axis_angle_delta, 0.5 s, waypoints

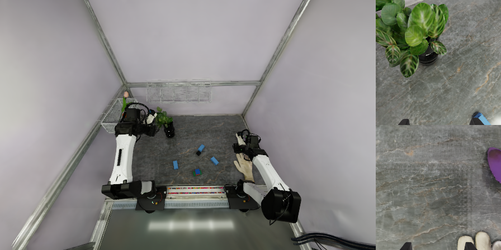R 287 -319 140, 62 6 -78, 9 -100 0, 47. L 319 270 332, 58 -30 -76, -43 -90 3, 52. Camera -117 55 900, 63 0 -78, -1 -100 0

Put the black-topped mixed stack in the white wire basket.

right position: 0.0 0.0 0.0; rotation: -0.07 0.67 0.74 0.1; gripper: 4.8
left position: -1.4 -15.3 -13.6; rotation: 0.51 0.78 -0.37 23.5; gripper: 5.2
